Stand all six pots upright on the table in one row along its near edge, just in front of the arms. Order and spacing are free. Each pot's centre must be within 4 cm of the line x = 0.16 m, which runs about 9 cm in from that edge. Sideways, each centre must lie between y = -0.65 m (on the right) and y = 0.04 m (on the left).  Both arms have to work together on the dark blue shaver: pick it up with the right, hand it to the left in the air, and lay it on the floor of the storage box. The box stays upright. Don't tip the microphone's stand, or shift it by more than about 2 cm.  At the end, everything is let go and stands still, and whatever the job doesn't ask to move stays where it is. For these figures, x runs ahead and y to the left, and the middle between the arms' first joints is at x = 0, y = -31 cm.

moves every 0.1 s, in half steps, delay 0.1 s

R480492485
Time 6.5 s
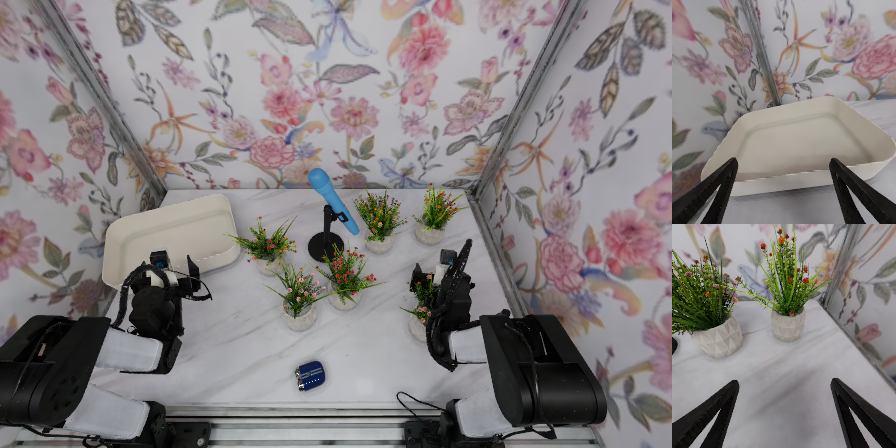C550 R568676358514531594599497486095 L394662354462507592591521536094

R461484469496498500500
R446476455492496502500
R443472449488496503500
R451490448479498503500
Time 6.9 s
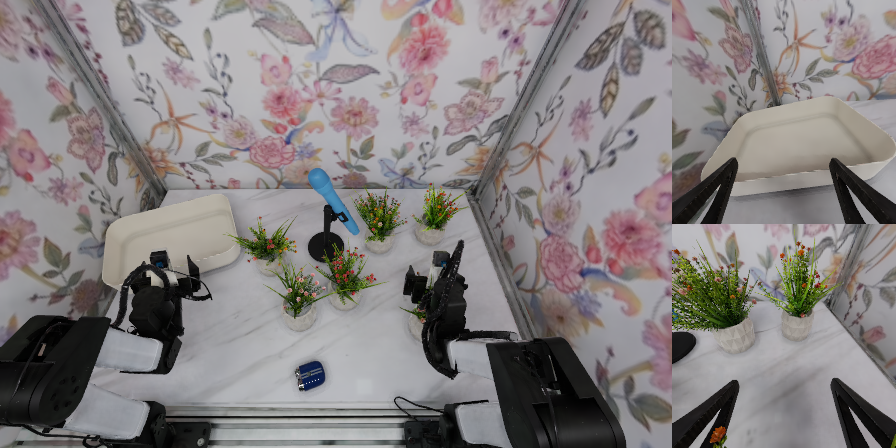C550 R561671355510531595600497491095 L394662354462507592591521536094

R457512445470498501500
R457518445465498501500
R456508448465496501500
R448500445465494501500
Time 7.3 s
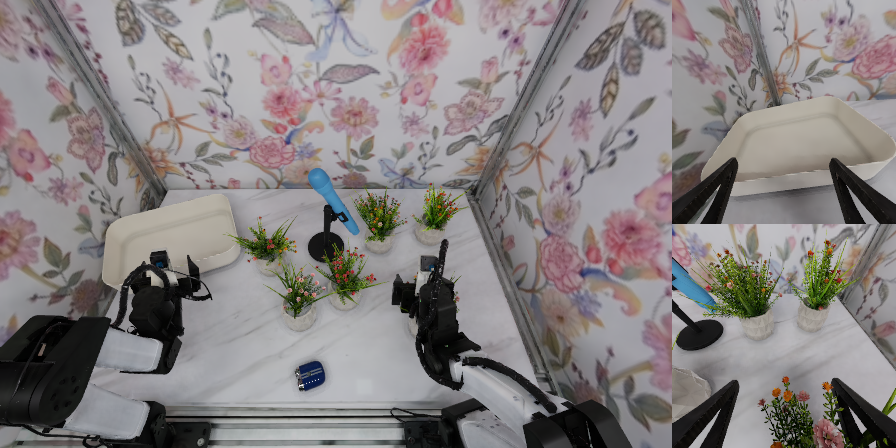C550 R551670347503540591600497498095 L394662354462507592591521536094

R445500440463494502500
R436504429459490502500
R431508419454490502500
R418512406447486500500
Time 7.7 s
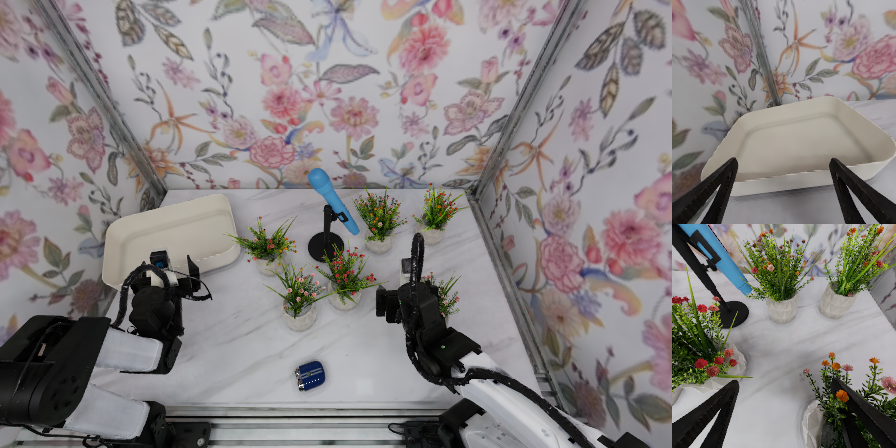C550 R538668338493555584600499508095 L394662354462507592591521536094

R407516396443486500500
R403528387440484499500
R403538382437484498500
R402540380436484501500
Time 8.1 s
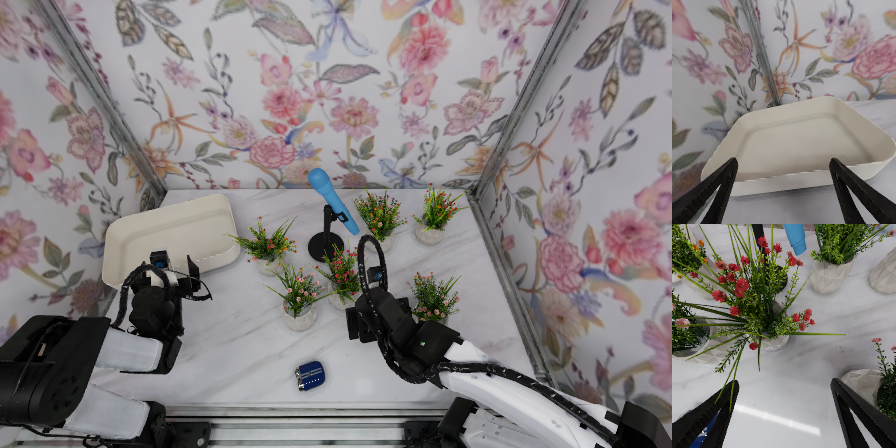C550 R519669323481574565597504523095 L394662354462507592591521536094

R396536381437482503500
R396528387444486504500
R396522392452488505500
R418514415465494505500
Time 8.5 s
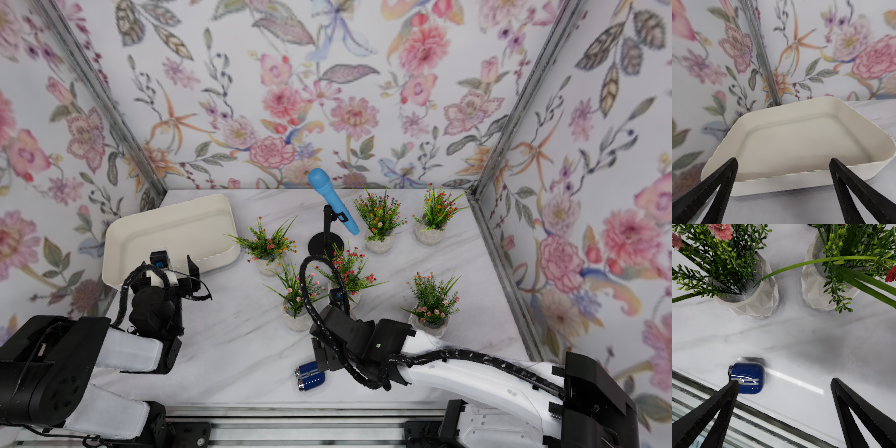C550 R501676306475589538594512533095 L394662354462507592591521536094

R438506434478500504500
R467498462488504503500
R484494481494506501500
R496492495496506502500
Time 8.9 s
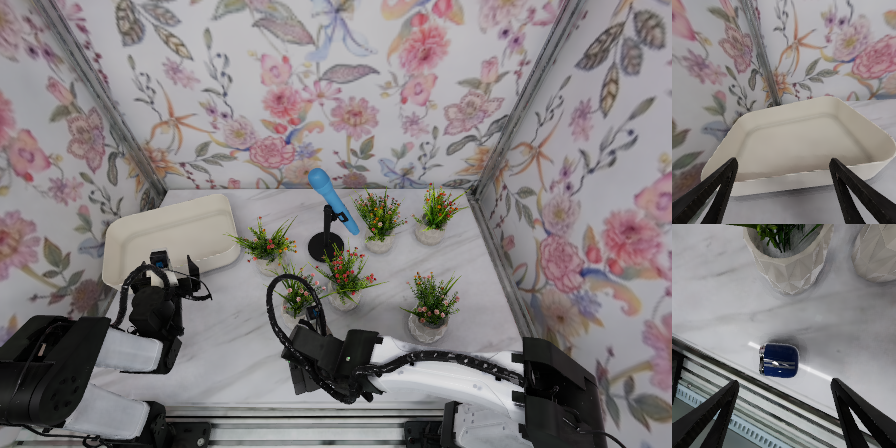C550 R492678296473592527592517535095 L394662354462507592591521536094

R497490499
R497492499
R497492499
R499492498
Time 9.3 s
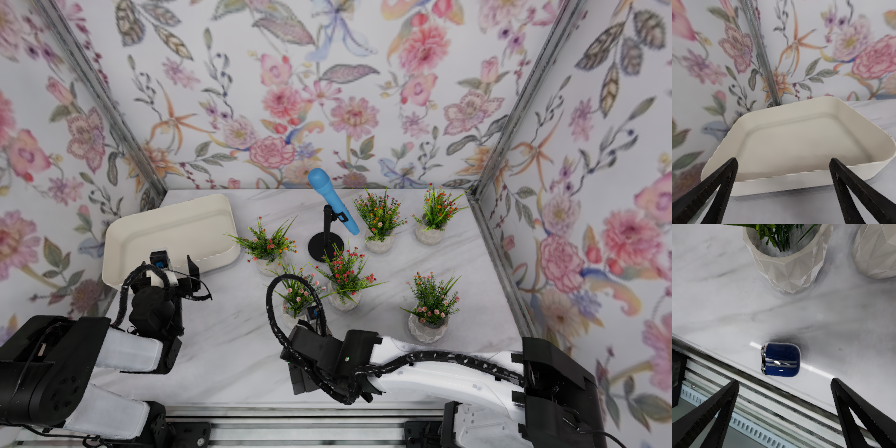C550 R492678296472592527593518533095 L394662354462507592591521536094

R501496497
hold
hold
hold
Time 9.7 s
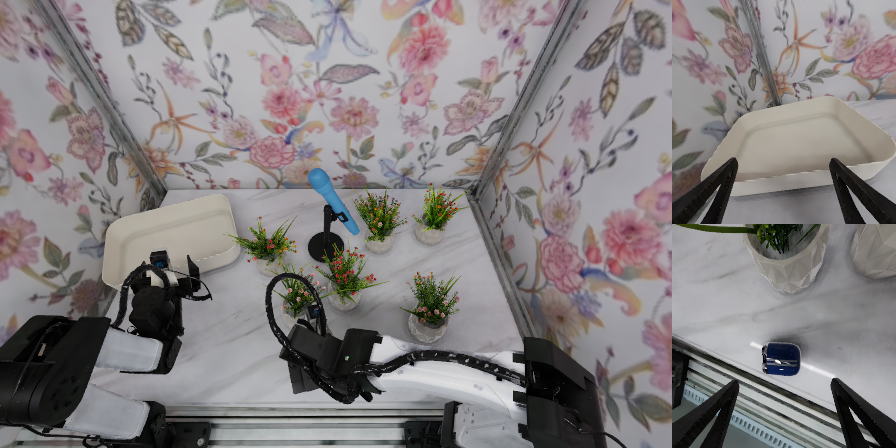C550 R492677296473592527593518532095 L394662354462507592591521536094

hold
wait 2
R489520494498498492500
R479540488495496485500
R476560487493496477500
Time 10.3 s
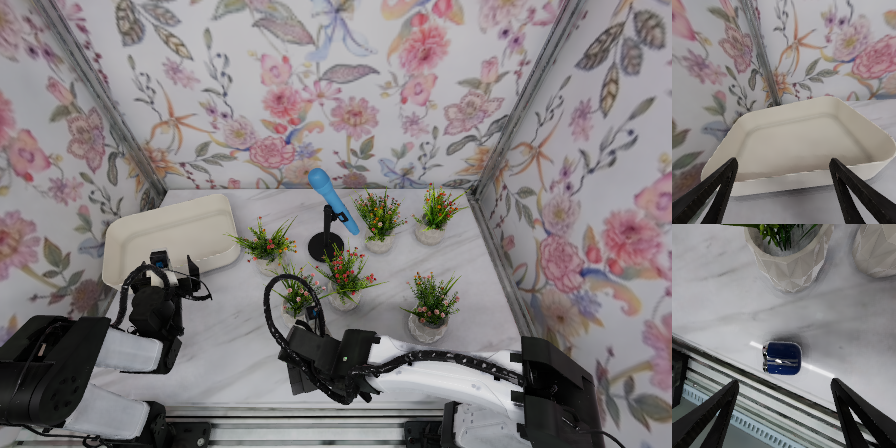C550 R490678295474593526593517533095 L394662354462507592591521536094

R484566490493498475500
R492560497493500477500
R496552502495500480500
R499548503495500480500
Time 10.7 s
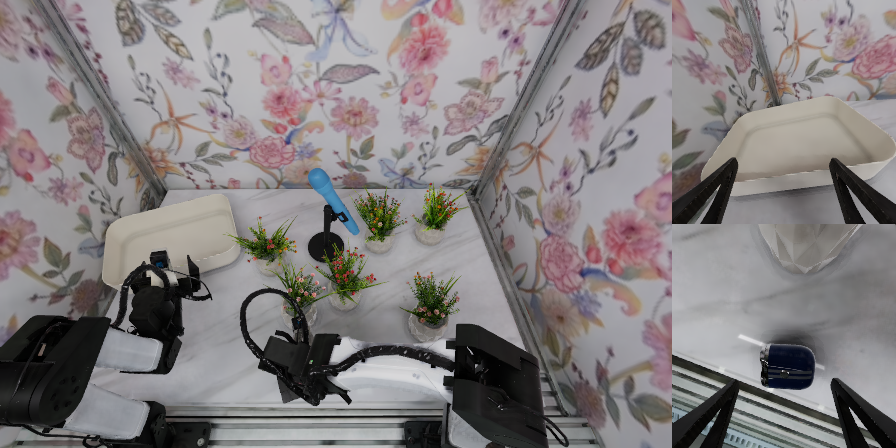C550 R487688294486597521594506535095 L394662354462507592591521536094

R501546502496500482500
R504538503497500484500
R507528501499500487500
R509520500498500492460
